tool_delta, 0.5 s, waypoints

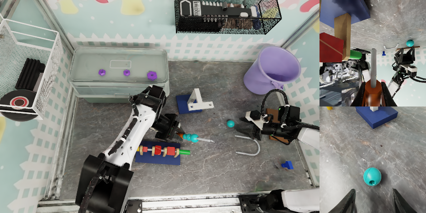R 440 703 223, -69 64 33, 44 1 90, 54. L 122 603 142, 76 58 -28, 40 -8 91, 18. Camera 750, 6 91 40, 100 -7 0

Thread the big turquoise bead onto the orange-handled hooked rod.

R500498508501498501501 L500500500500500500482
